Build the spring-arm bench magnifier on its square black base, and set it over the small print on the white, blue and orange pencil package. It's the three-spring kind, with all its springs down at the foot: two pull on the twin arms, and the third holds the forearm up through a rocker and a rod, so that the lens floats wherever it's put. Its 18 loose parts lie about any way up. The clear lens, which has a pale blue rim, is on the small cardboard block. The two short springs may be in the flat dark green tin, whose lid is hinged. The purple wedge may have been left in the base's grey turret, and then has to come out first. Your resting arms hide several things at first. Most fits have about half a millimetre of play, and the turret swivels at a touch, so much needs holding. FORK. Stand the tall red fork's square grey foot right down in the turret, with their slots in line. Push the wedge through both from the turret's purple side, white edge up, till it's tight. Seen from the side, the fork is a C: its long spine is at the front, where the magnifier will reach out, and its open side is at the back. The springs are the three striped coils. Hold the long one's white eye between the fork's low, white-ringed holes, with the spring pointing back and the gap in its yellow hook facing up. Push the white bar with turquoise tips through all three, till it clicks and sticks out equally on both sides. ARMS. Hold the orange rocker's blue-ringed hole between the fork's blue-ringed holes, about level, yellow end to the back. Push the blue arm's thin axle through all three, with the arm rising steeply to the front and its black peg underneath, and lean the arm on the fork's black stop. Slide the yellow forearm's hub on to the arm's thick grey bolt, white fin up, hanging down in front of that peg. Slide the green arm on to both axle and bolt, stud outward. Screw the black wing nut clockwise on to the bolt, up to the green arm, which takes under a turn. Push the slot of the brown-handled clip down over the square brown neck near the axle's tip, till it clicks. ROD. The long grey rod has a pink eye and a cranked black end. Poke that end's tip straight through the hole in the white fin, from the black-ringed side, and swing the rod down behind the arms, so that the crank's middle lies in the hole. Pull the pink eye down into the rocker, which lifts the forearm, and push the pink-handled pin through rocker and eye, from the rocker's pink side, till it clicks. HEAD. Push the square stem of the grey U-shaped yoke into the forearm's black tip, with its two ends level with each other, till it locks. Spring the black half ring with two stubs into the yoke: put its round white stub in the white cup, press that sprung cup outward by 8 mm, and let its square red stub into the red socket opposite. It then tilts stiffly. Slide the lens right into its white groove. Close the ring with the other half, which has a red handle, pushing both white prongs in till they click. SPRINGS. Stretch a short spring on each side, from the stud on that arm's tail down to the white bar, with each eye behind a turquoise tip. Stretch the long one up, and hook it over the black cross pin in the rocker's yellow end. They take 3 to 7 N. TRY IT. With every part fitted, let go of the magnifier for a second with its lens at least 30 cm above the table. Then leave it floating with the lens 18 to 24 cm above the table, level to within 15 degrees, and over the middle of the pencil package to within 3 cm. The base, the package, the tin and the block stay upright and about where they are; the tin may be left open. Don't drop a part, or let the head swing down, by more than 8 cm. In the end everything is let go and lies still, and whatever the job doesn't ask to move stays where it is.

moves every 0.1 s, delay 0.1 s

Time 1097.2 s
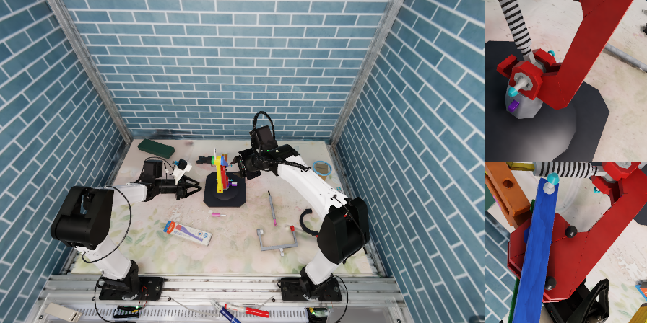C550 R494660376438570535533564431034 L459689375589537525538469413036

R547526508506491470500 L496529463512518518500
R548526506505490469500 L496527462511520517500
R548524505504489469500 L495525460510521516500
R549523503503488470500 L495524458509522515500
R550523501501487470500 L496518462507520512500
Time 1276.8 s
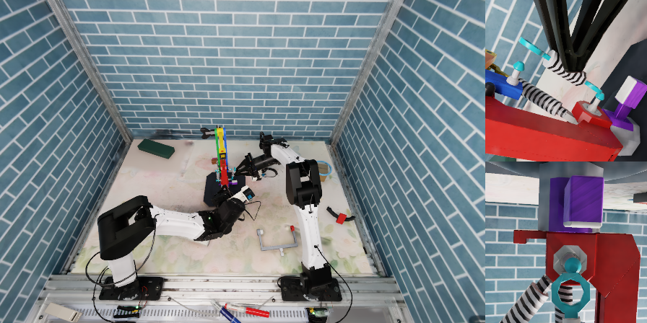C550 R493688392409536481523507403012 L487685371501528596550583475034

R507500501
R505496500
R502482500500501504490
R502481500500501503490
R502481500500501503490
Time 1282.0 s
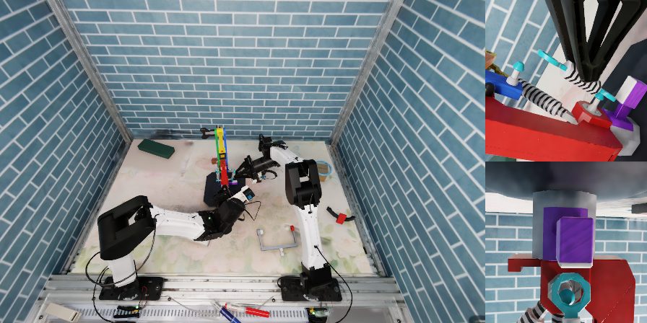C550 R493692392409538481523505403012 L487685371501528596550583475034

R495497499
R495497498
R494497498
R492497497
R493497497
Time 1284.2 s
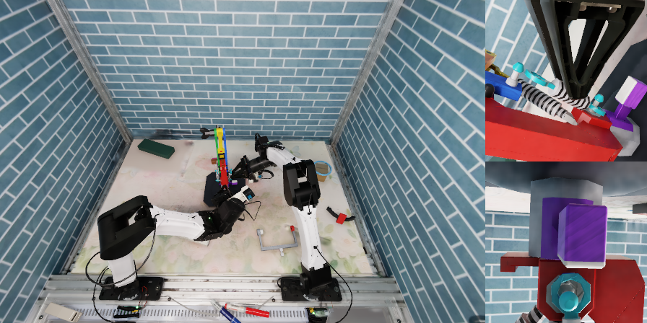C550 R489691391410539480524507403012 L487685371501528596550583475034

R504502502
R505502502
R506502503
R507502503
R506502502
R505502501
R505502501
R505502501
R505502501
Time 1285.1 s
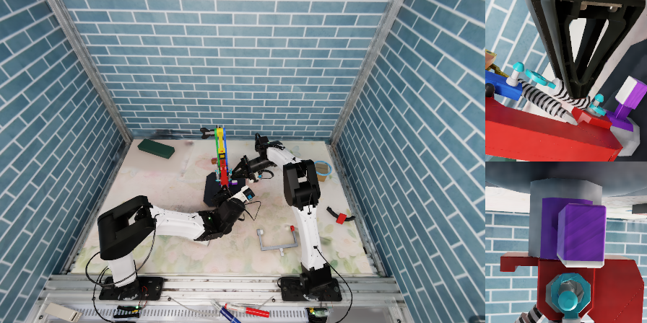C550 R489691391410539480524507403012 L487685371501528596550583475034

R504502501
R504502501
R502502501
hold
hold
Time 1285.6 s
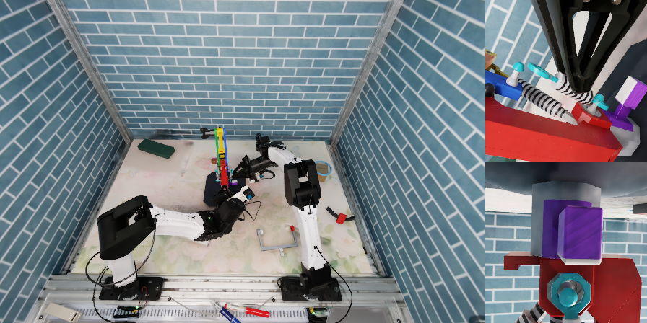C550 R490691391410539481523506403012 L487685371501528596550583475034

R500502499
hold
R500502500
R500502500
R500502500
R500502500
R500502500
R500502500
R499503500
R499504500
R499504500
R499504500
R499504500
R499504500
R499504500
R500503500
R500503500
R500502500
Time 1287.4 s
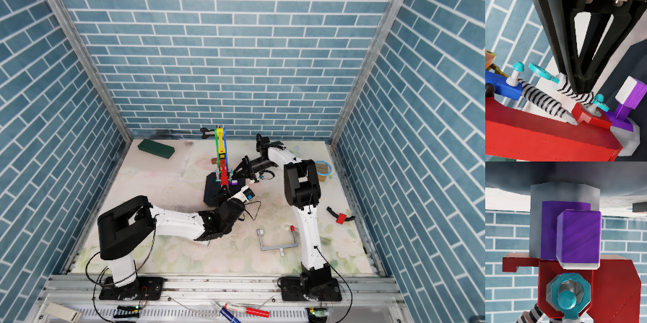C550 R490691391409538480523506403012 L487685371501528596550583475035

R500502500
R501502501
R501502501
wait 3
R501502501
R502502501
R502502501
R502502501
R503502501
R504502500
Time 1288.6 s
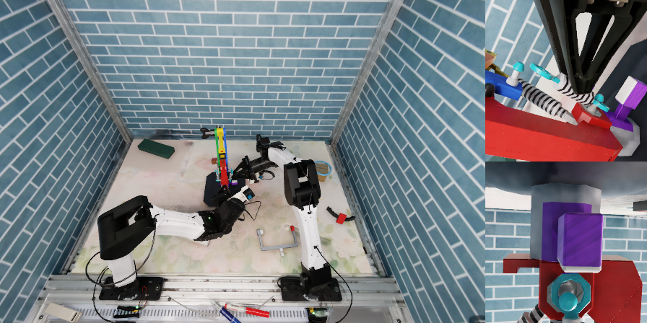C550 R490691391409537480523506403012 L487685371501528596550583475035

R504502500
R503502500
R503502500
R503502500
R504502500
R503502500
R503502500
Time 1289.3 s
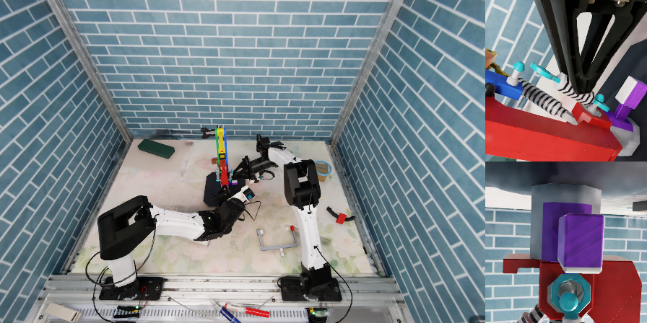C550 R490691391409537480524506403012 L487685371501528596550583475035

R503502501
R503502501
R503502501
R502502501
R502502501
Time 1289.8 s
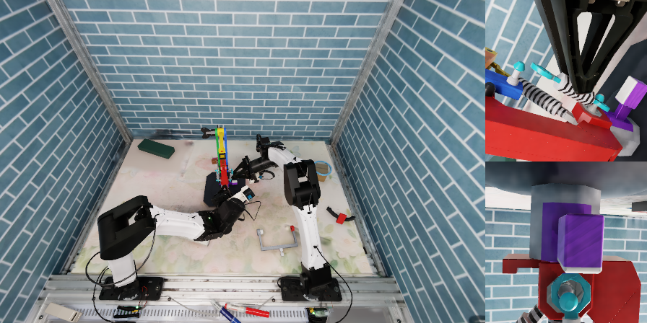C550 R490691391409537480524507403012 L487685371501528596550583475035

R502501501
R502501501
R502501500
R502502500
R502501500
R502501500
R502501500
hold
R502500500
R502500500
R503500500
R503500500
R503500500
R503500500
R503500500
R503500500
R503500500
R503500500
R503500500
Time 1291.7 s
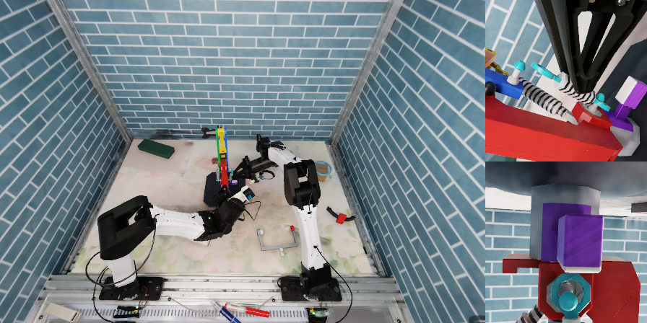C550 R491691391409537480524507403012 L487685371501528596550583475035

R503500500
R503500500
R503500500
R503500500
R503500500
R503500500
R502500500
R501499500
hold
R500499500
R500499500
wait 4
R499498500
R498498500
R497498500500500500490
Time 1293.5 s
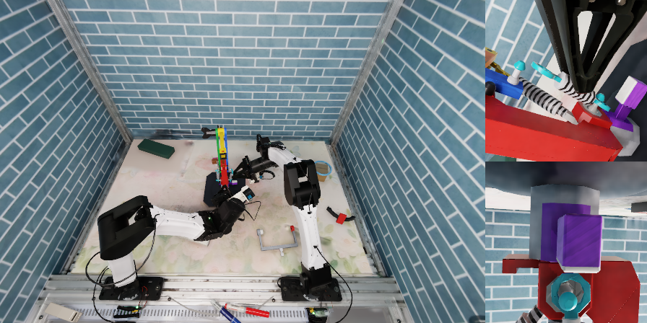C550 R491691391409537480524506403012 L487685371501528596550583475035

R498498501501500501490
R499497501501500502490
R499496501501500503490
R499496501501499504490
R499495501501499504490
R499494501501500505490
R499495502501500505490
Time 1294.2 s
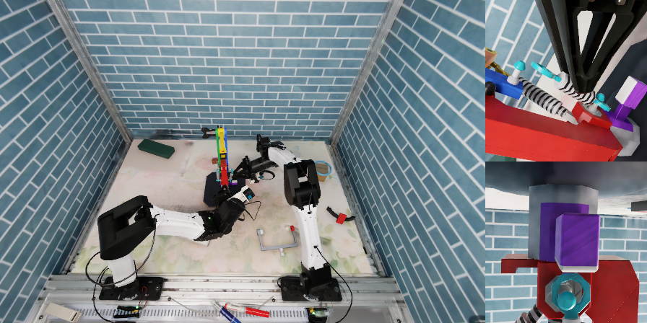C550 R491691391409537480524506403012 L487685371501528596550583475035

R499495502501500504490
R499495502501500504490
R499495502501500504490
R499495502501500504490
R499495502501500504490
R498495502501499503490
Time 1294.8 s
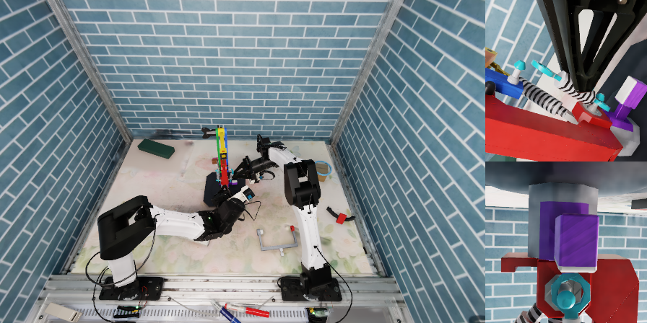C550 R491691391409535480523506403012 L487685371501528596550583475035

R497496500
R489495496502497503490
R485493495503496504490
R485492496503496504490
R490493499503498504490
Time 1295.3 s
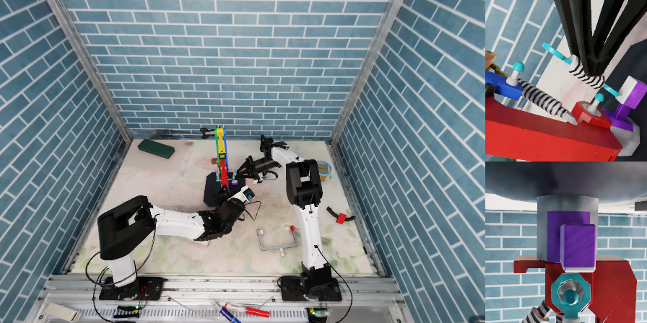C550 R493692392409536481522504402012 L487685371501528596550583475035

R496493502502499503490
R497494501501499503490
R497494500
R498497499
hold
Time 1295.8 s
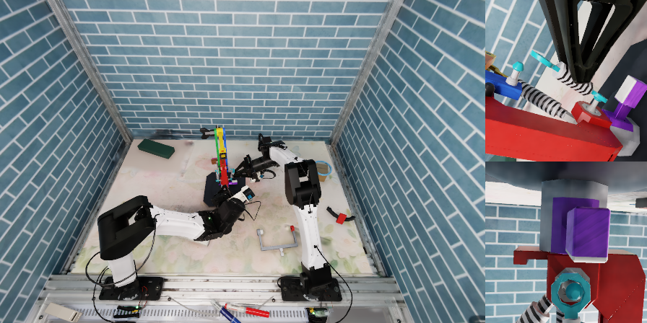C550 R492690392408535481523507403012 L487685371501528596550583475035

hold
R502500500
R502501500
R502501500
R502501500
R502501500
R502501500
hold
R500500500
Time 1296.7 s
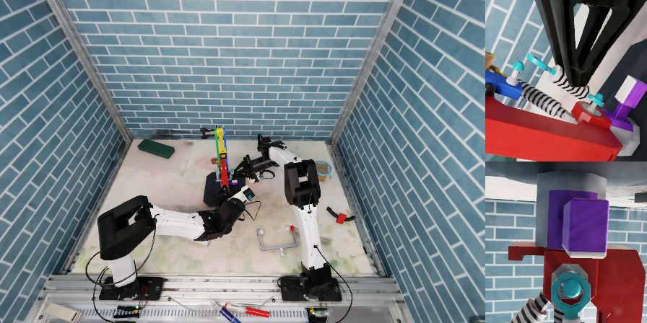C550 R491690392408533480523507403012 L487685371501528596550583475035

R499499499
R499498499
R499496499
R500495499
R500494499
R500493499
R500492499
R500491499
R500490499
R500490500
R500490500
R500490500
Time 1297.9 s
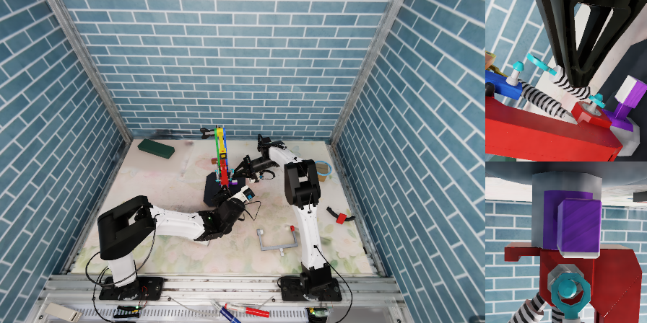C550 R491690391408533480523506403012 L487685371501528596550583475035

R499490500
R500490500
R500490500
R499490500
R500490500
R499491501
R499491501
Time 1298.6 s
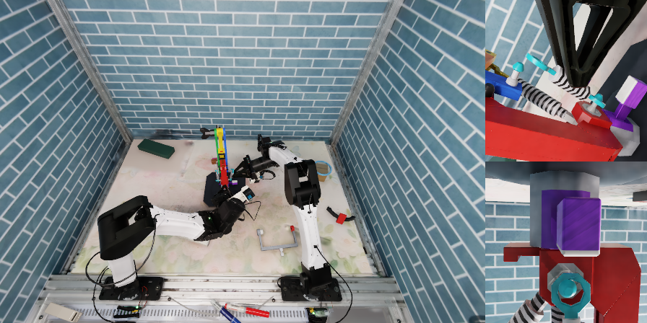C550 R491690391408534480523505403012 L487685371501528596550583475035

R500492501
R500492501
R500492501
R500493501
R499494501
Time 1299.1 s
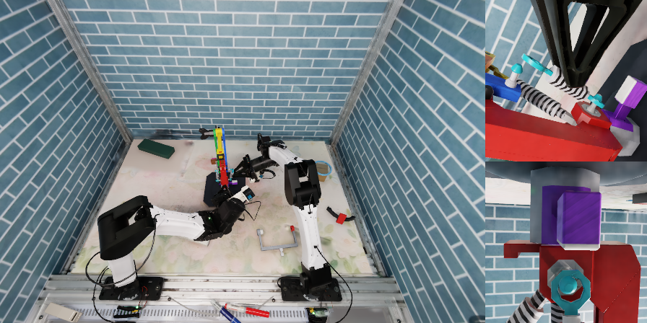C550 R491689391409535480523505403012 L487685371501528596550583475035

R499495500
R499496500
R499497500
R499497500
R499498500
R499498500
R499498500
R499498500
R499498500
R499498500
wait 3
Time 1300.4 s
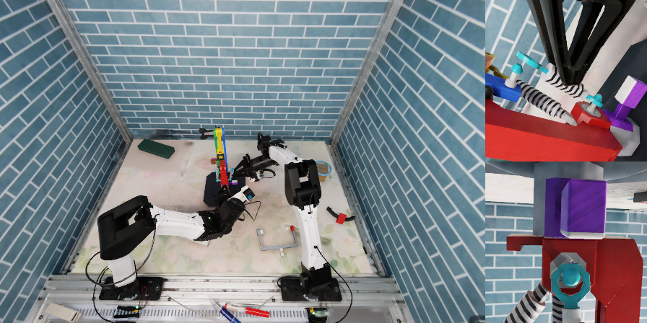C550 R491688391409535480523506403012 L487685371501528596550583475035

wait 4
R500499499
R500498499
R499498499
R499498499
R499497498
R498497498
R498497498
R498498498
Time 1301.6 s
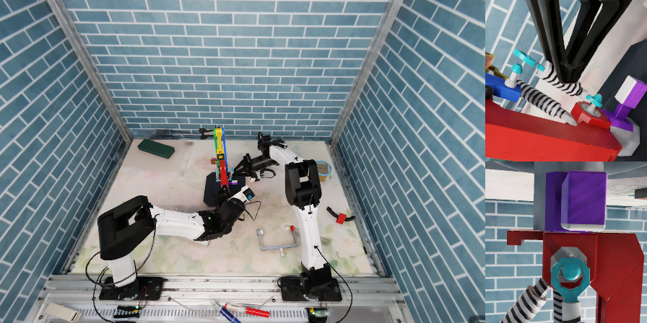C550 R491688392408535480523505403012 L487685371501528596550583475035

R498499498
R499499498
R499500498
R499500498
R499500498
R499501498
R499501498
R499501498
R499502498
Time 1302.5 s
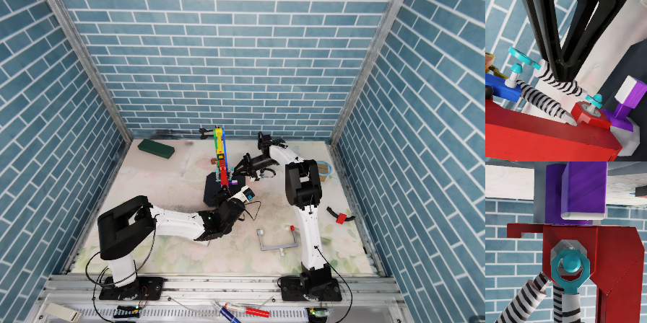C550 R491687392408534481523506403012 L487685371501528596550583475035

R499502498
R499501498
R499501499
R499502499
R499501499
R498501500
R498501500
R498501500
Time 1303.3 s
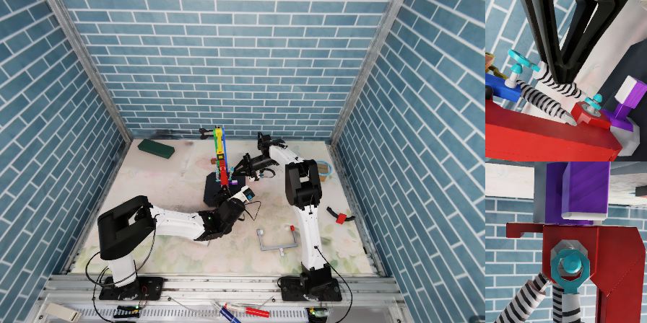C550 R491687391408534481523507403012 L487685371501528596550583475035

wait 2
R498501500500501498490
R498501499
R498501499
R498501500500500497490
R498501500501500496490
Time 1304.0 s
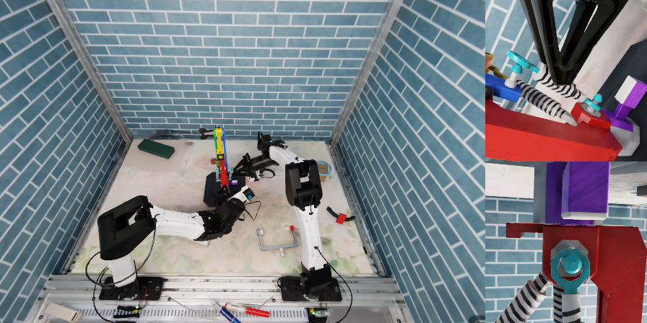C550 R491687391408534481522506403012 L487685371501528596550583475035

R498501500501500496490
R498501500501500496490
R498501501501500496490
R499500501501500497490
hold
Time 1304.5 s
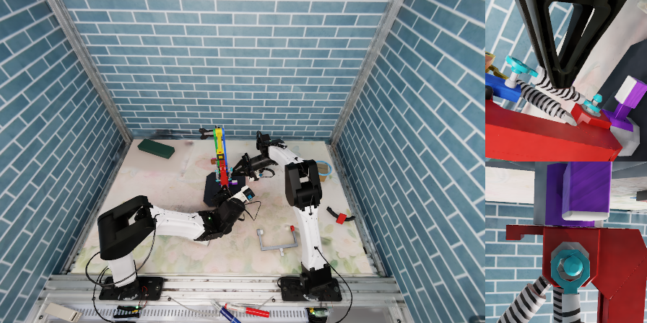C550 R490687391409537481522506403012 L487685371501528596550583475035

hold
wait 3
R501500501
R500501500500500499490
hold
hold
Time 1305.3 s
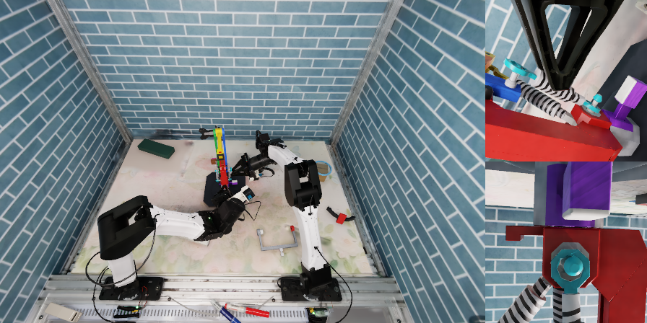C550 R489687391410539481523506403012 L487685371501528596550583475035

R500501500500500498490
R500502500
R500502499500500497490
R500502500
R500502500500501497490
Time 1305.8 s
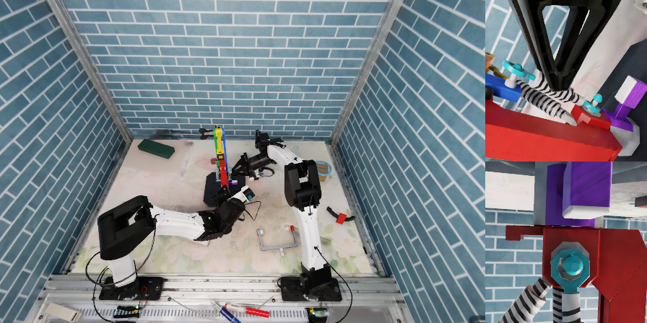C550 R489687391410540481523506403012 L487685371501528596550583475035

R500502500500501497490
R500502500500501497490
R500502500500500497490
R500502500500500497490
R500502500500500496490
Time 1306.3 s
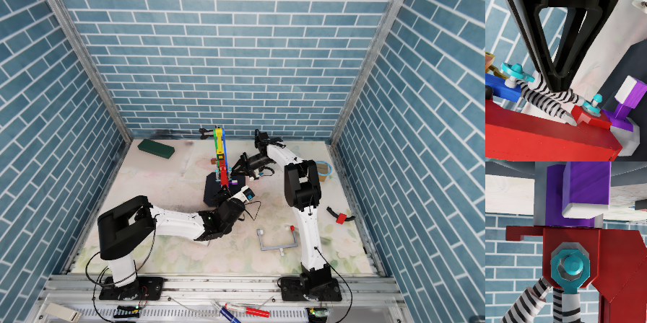C550 R489687391411543482523506403012 L487685371501528596550583475035

R500502500500500497490
R500502500500500497490
R501502500
R501502500
R501502500
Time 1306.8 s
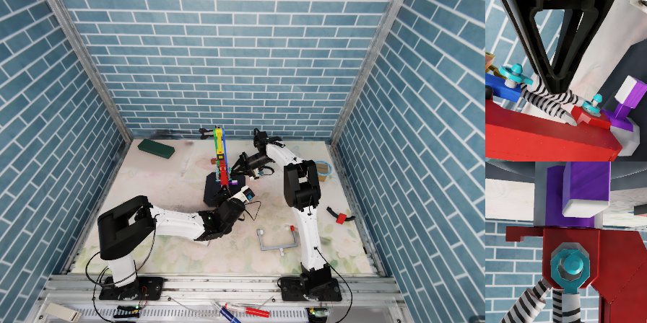C550 R489687391413545482523506403012 L487685371501528596550583475035

R501502500
R501502500
R501502500
R501502500
R501502500
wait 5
R501502500
R501503500499500498490
R501503500
R501504500499500497490
R500505500
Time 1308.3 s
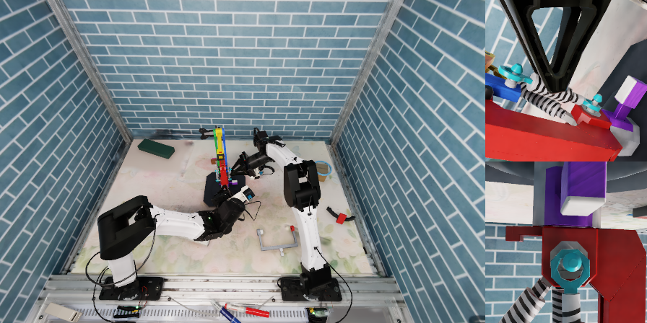C550 R489687391413547482523505403012 L487685371501528596550583475035

R500505500
R500505500
R500505500
R500505500
R500505500
R500505500
R500504500
R500504500
R500504500
R500504500
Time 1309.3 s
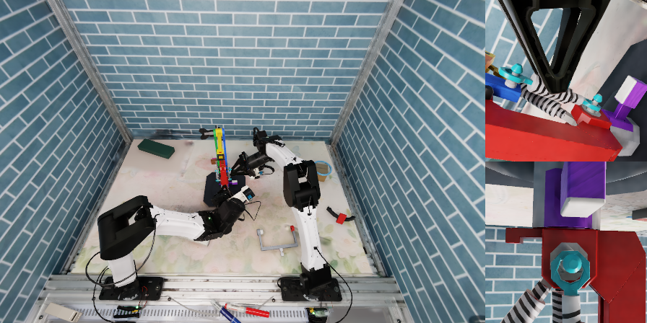C550 R489687391414548481524505403012 L487685371501528596550583475035

R500502500
hold
hold
hold
R500501500500500500514 L498497501500501493465
R500500500500500500512 L495494503500502486465
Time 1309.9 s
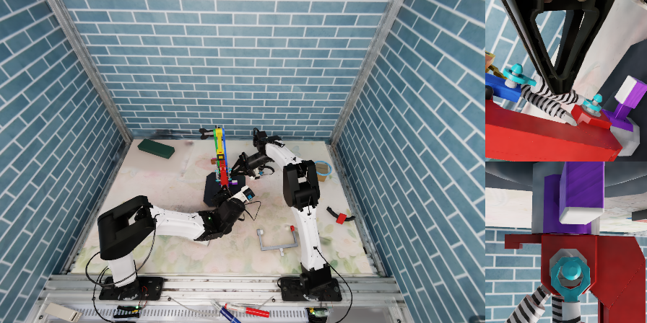C550 R489687391414548481524504403012 L487685371501528596550583475025

R511495503500500500510 L490492503500503481485
R521491508 L485486504501502478500
R530487511 L486480504502502476500
R536490510 L488479503502503475500
R529498506 L489483502501506477500
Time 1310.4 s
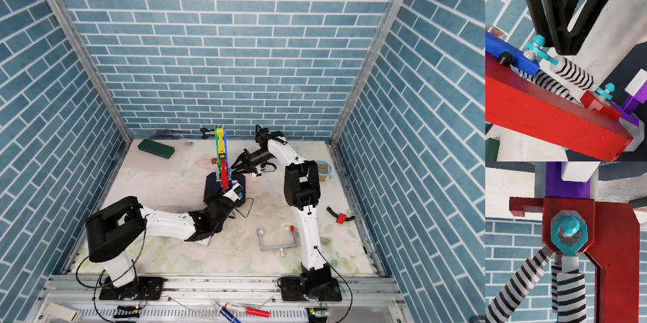C550 R492682392414547481524505403023 L481685372506529596563573474000

R517504501 L489488501500508480500
R508508498 L493493503499510484500
R502509498 L497496505498511488500
R502508500 L503498506497512491500
R502508501 L505499507497513493500
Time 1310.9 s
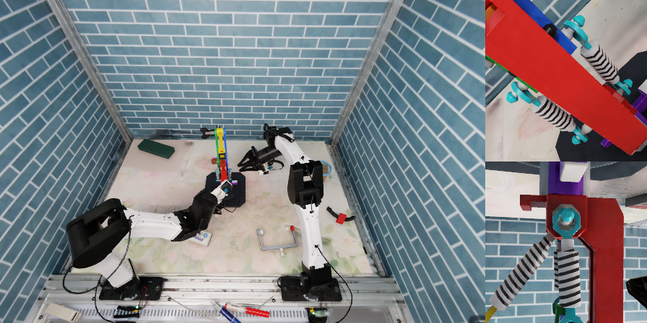C550 R498680393414547481523504403023 L475684373517530594572562467000

R502508501 L506499506498513494500
R501507501 L506499505498512494500
R502505501 L506498504499512495500
R501504501 L507497503500512496500
R501503501 L506497503500511496500
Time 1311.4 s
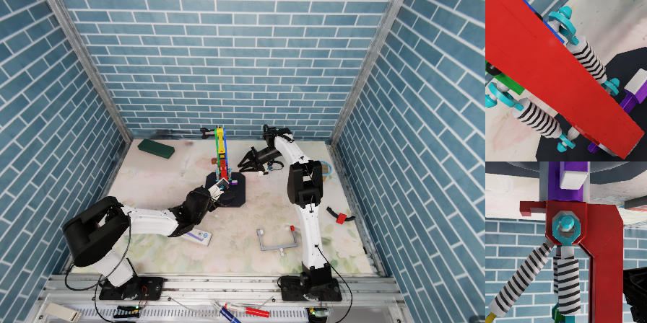C550 R498681393414547481524504403023 L475687376528535589570556456000

R501503501 L505497503500511496500
R505506501504502492500 L505497502500511496500
R508510500507503484500 L505498502500511497500
R512506499510504479500 L505498501500512497500
R512489500515505479500 L505497501500512496500
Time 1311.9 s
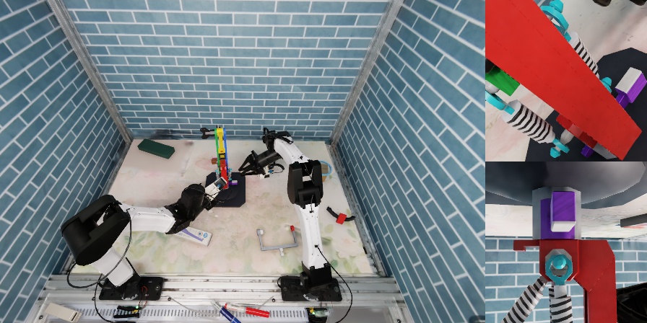C550 R500688392418553480523501403023 L474689378537538585567553448000

R514477501519506479500 L505498500500512496500
R516476502520508478500 L505498499501512496500
R518479503521509478500 L506497499501512496500
R518482504522509478500 L505497499501512496500
R510485500522505480500 L505497498501512496500
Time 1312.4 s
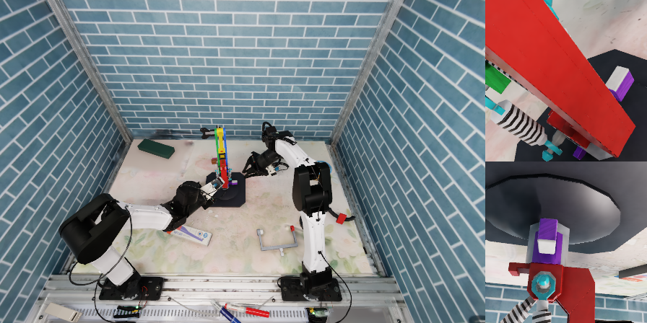C550 R504686388433574493521510403023 L474690379546539580563549439000

R500485498523501483500 L505498497501513496500
R493487497522499486500 L505499496501513496500
R491488499520498489500 L505498496501513496500
R493487503518499492500 L505498496501512496500
R498485508515500495500 L506498496502510497500
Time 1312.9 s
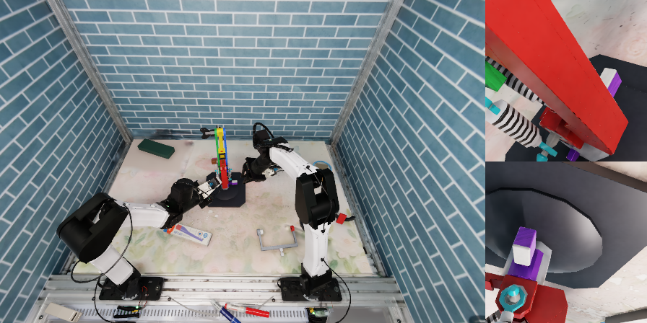C550 R502688382449586504528521406023 L473691379555539574558545432000

R499483508514501496500 L505498496502509497500
R498482506513500497500 L505498496502509498500
R496482503513499497500 L503498497502508498500
R495481501513499498500 L502498497502508498500
R495481502513499498500 L503498496502508497500
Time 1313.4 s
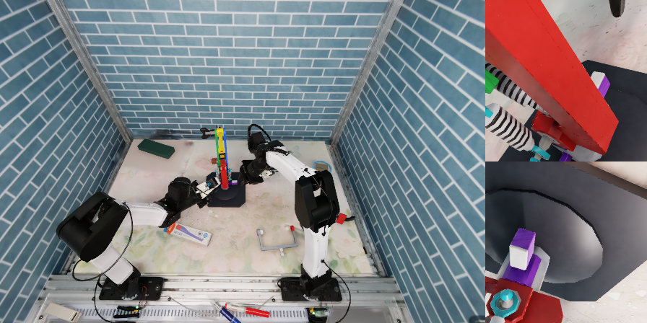C550 R501689381453588509531526409023 L473691378561538569554544428000

R497481504513500498500 L503498496502508497500
R499480507512500499500 L503498497502506498500
R500480508510501500500 L504498498502505498500
R501480509509501500500 L504498498502504499500
R501480509509501501500 L503498498502504499500
